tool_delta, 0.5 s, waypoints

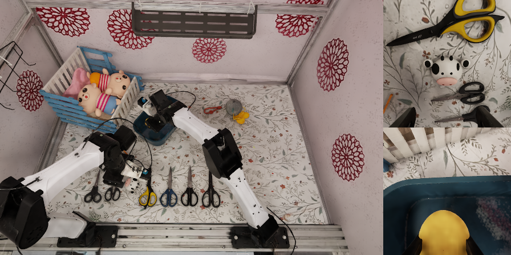R -153 860 564, -49 82 30, 57 4 82, 43. L -232 825 305, 2 100 -1, -24 -1 -97, 67. Camera 918, 2 85 53, 100 -2 0

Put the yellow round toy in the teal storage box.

R486495532504499499497 L500500500500500500501
